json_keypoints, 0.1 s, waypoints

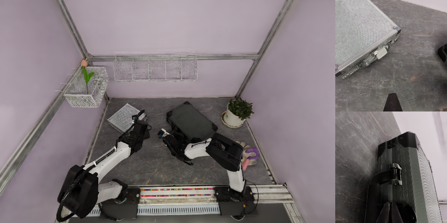R 359 1 74, 93 -2 -38, 33 -46 83, 3. L 333 210 141, 75 4 -66, 19 -97 14, 0. Camera -118 56 879, 63 -1 -78, -2 -100 0
{"right": {"points": [247.7, 3.5, 118.9, 355.0, 6.7, 64.1, 362.6, -4.0, 83.3]}, "left": {"points": [243.8, 205.0, 220.9, 335.2, 200.6, 142.6, 331.5, 220.1, 139.8]}}

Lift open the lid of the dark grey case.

{"right": {"points": [241.2, 4.7, 95.2, 354.1, -0.2, 53.6, 358.9, -6.3, 72.0]}, "left": {"points": [244.4, 203.3, 221.4, 335.9, 199.6, 143.3, 332.2, 219.0, 140.5]}}
